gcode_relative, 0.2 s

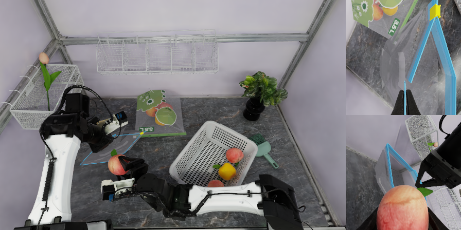R 183 232 255, 65 75 -16, 48 -24 84, 60. L 289 288 267, 44 -21 -88, -81 -52 -28, 1. Camera -113 62 872, 64 -1 -77, -1 -100 0

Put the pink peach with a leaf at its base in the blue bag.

T1 G91 G1 X18.8 Y18.4 Z8.5 A0.0 B0.1 C0.2 S47.7
T2 G91 G1 X0.0 Y0.0 Z0.0 A0.0 B0.0 C0.0 S0.0
